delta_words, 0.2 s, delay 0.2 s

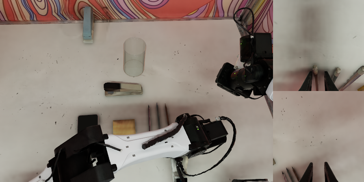R 303 594 349, 0 91 42, 89 20 -41, 21. L 142 709 173, -1 98 20, -100 0 -8, 20. Camera 723, 3 88 47, 100 -4 0

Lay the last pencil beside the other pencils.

R right 0 open 1 L right 7 up 51 away 7 tipaway 2 ccw 2 tipright 8 open 1
